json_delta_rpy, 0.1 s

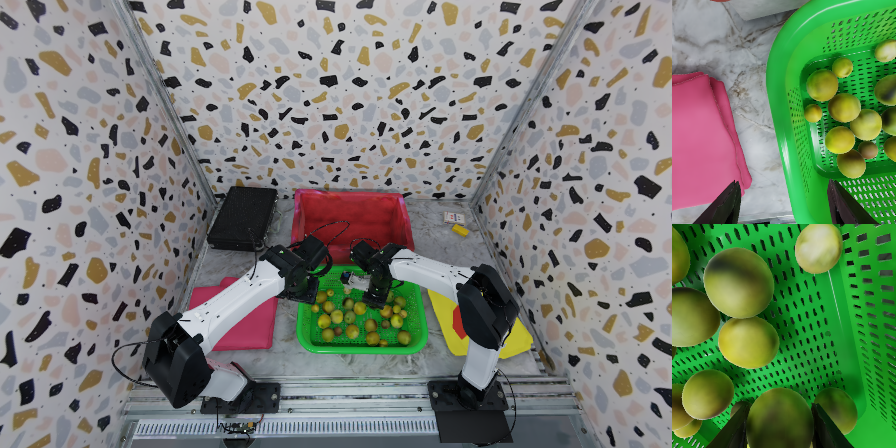R 254 -71 67, 1 0 -100, 92 -39 1, 41. L 233 154 157, 23 1 -97, -19 -98 -5, 61. Camera -121 69 891, 64 -2 -77, -1 -100 2

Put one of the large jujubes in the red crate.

{"right": {"position": {"x": 1.4, "y": -0.3, "z": 12.7}, "rotation": {"roll": 0.9, "pitch": -0.9, "yaw": -1.6}, "grip": 0.38}, "left": {"position": {"x": -3.0, "y": -4.5, "z": -0.9}, "rotation": {"roll": 0.0, "pitch": 1.4, "yaw": -0.1}}}
